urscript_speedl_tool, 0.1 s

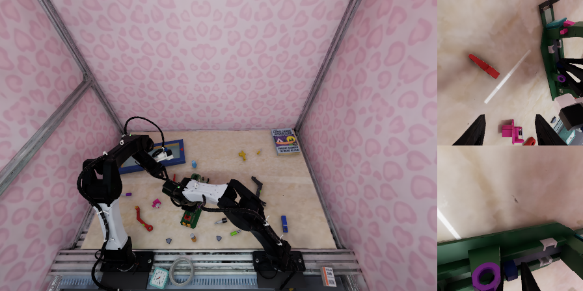R -127 859 364, 10 95 30, 28 -32 91, 19. L -289 797 465, 48 85 -21, 65 -50 -58, 56. Camera 884, -1 77 64, 100 2 0

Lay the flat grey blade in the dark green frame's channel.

speedl(in_tool([0.002, 0.004, 0.002, -0.01, 0.02, 0.01]), a=5) # right
rq_move(205) # right
speedl(in_tool([0.000, 0.000, 0.000, 0.00, 0.00, 0.00]), a=5) # left
rq_move(106) # left
